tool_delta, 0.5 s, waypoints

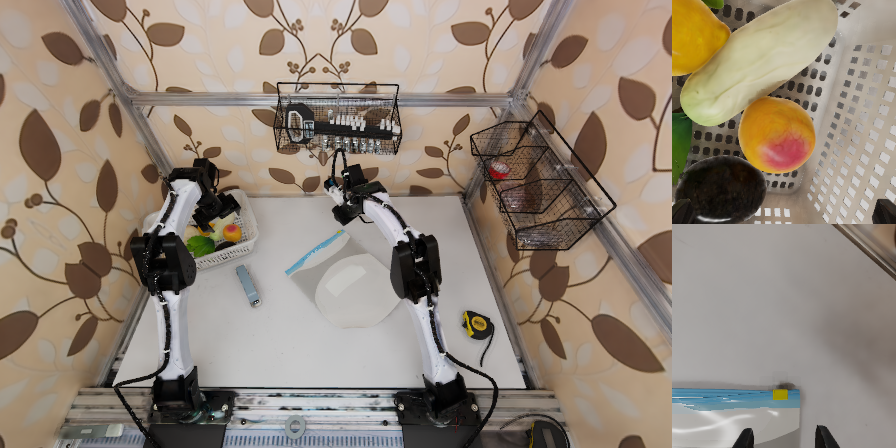R 13 767 660, -33 84 42, 74 -5 68, 31. L -372 763 632, 5 97 22, 78 -18 61, 89. Camera 882, 0 78 63, 100 1 0

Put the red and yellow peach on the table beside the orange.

R480490525506494501499 L503499502502502499501
